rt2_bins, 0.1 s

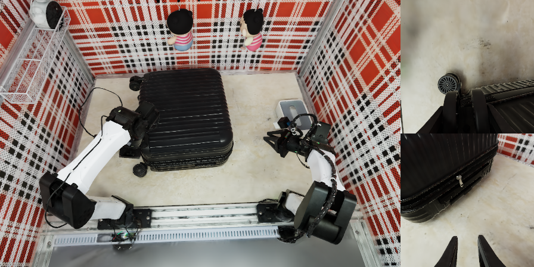R 264 -265 146, 60 67 -44, 73 -68 -4, 26. L 212 265 187, 17 35 -92, 99 -3 17, 46. Camera -166 17 930, 50 -1 -86, -4 -100 -1

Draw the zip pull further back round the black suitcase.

0 128 128 127 127 128 128 177 128 128 128 128 128 128 253
